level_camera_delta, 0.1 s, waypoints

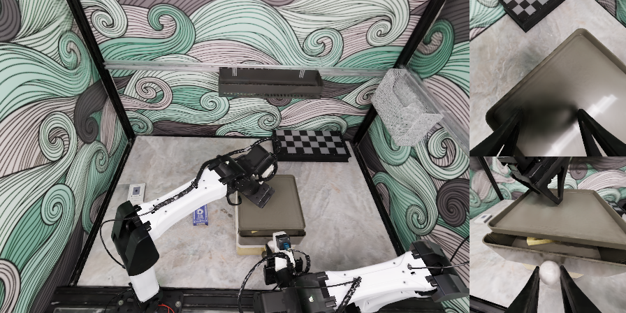R 128 701 263, -19 39 90, 98 -1 21, 28. L 90 657 431, 36 85 39, 74 0 -68, 77. Camera 877, 2 75 66, 100 -2 0

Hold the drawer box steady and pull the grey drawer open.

R516505435472505492495 L496509494495502505499
